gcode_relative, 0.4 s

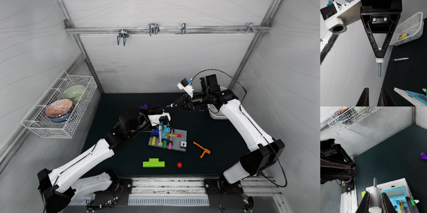R 301 -35 361, 8 92 -39, 87 -25 -42, 14. L 266 40 363, 72 -68 -14, -45 -31 -84, 18. Camera -134 37 862, 65 1 -76, 0 -100 -1

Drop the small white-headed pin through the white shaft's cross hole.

T1 G91 G1 X0.0 Y0.0 Z0.0 A0.0 B0.0 C0.0 S0.0
T2 G91 G1 X-1.1 Y0.9 Z0.2 A0.1 B0.1 C-0.1 S18.7
